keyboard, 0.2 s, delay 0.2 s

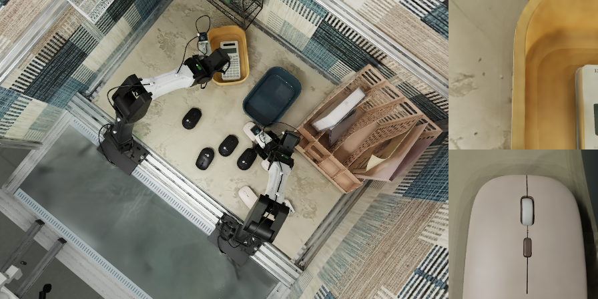R 125 1164 113, -38 79 48, 74 -5 67, 54. L -83 1119 448, 3 76 65, 99 -11 9, 66. Camera 1187, -2 100 6, 100 2 0

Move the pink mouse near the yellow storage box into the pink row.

R> d5 r18 w3 i1 x13 L> x1
